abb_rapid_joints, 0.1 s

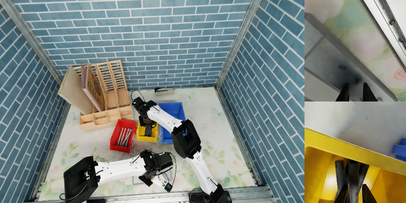R joints 36 137 119 -62 11 25, 424 -27 46, 25 -3 -97, 16 -98 8, 20. L joints -70 110 75 -53 0 59, 116 -25 36, 1 -2 -100, -77 64 -2, 18. Camera -61 -36 888, 62 -2 -79, -6 -100 -2
T_ROB_R: MoveAbsJ [36.3,136.6,118.9,-61.5,10.9,25.5], vmax, fine, tool0;
T_ROB_R: g_MoveTo 19.6;
T_ROB_L: MoveAbsJ [-70.1,109.7,74.6,-53.3,0.0,59.0], vmax, fine, tool0;
T_ROB_L: g_MoveTo 18.3;

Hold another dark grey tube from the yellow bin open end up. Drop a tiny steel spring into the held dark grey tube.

T_ROB_R: MoveAbsJ [36.2,136.6,118.4,-60.9,10.9,25.4], vmax, fine, tool0;
T_ROB_R: g_MoveTo 19.5;
T_ROB_L: MoveAbsJ [-70.1,109.8,74.6,-53.3,0.0,59.0], vmax, fine, tool0;
T_ROB_L: g_MoveTo 18.8;
